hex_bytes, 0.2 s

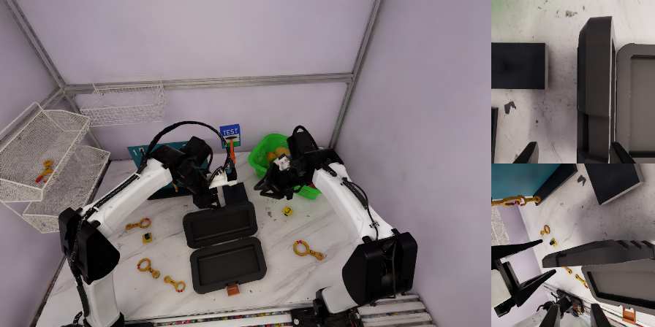R 40 569 439, -69 70 18, 67 72 -21, 24. L -104 624 447, 40 91 13, 23 3 -97, 52. Camera 822, -1 72 70, 100 1 0

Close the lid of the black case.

800800800800800800BE77E784587180A80D80C69E
